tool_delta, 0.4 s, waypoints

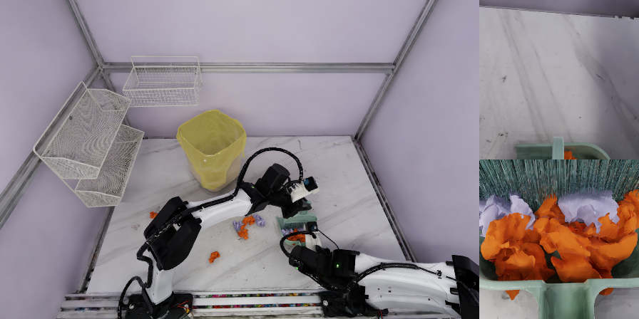R 239 844 287, -4 80 60, 100 0 6, 24. L 234 716 391, 87 50 4, 7 -5 -100, 8. Camera 893, 1 77 63, 100 -1 0

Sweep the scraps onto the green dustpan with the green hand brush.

R501499500500501500476 L519488485498496498492
